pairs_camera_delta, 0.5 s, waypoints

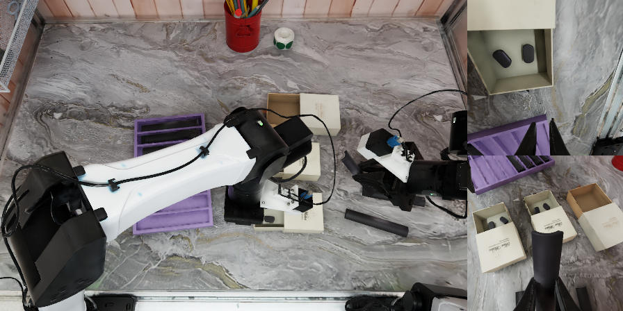R 239 33 609, -64 -2 77, 44 -83 34, 20. L 17 109 626, -3 54 84, -7 84 -54, 15. Camera 693, -1 -40 -92

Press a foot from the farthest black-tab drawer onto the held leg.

R: position x=-3 y=+4 z=-2 rotation rx=-0.8 ry=-2.2 rz=-0.2 grip=-20 | L: position x=+20 y=-18 z=-6 rotation rx=+3.8 ry=+4.8 rz=-2.7 grip=-1
